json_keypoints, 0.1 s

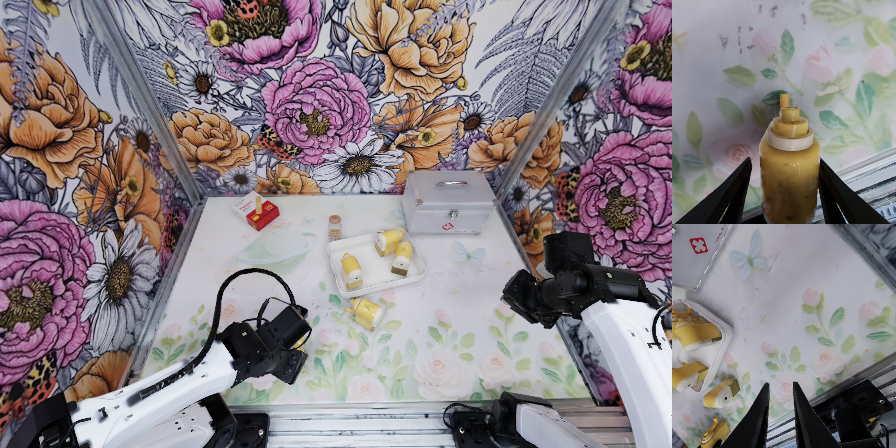R 220 -335 192, 35 1 -94, -66 -71 -25, 25. L 143 173 60, 23 -11 -97, -46 -89 -1, 65. Camera -62 58 798, 65 -1 -76, -1 -100 0
{"right": {"points": [178.5, -335.9, 304.8, 234.9, -319.5, 197.8, 205.2, -351.1, 186.6]}, "left": {"points": [114.6, 187.1, 175.5, 122.8, 135.7, 59.3, 162.3, 211.3, 60.0]}}

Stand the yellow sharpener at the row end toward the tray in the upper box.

{"right": {"points": [178.6, -336.0, 304.7, 235.1, -319.7, 197.7, 205.3, -351.4, 186.6]}, "left": {"points": [115.7, 182.0, 166.4, 125.3, 129.0, 50.8, 164.8, 205.7, 51.1]}}
